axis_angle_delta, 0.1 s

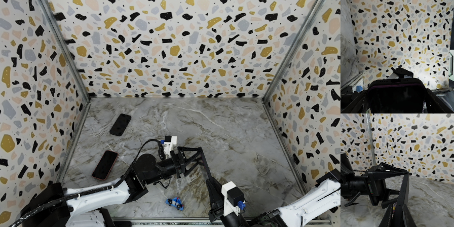R 76 -72 320, 92 40 1, 40 -92 1, 14. L 180 -42 288, 33 -94 10, -5 8 100, 74. Camera -138 62 889, 65 -1 -76, 0 -100 1

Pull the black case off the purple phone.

right position: -1.3 1.2 -1.3; rotation: -0.67 -0.28 0.68 5.1; gripper: 0.0
left position: 0.1 0.8 -0.8; rotation: 0.30 -0.31 0.90 3.3; gripper: 6.4
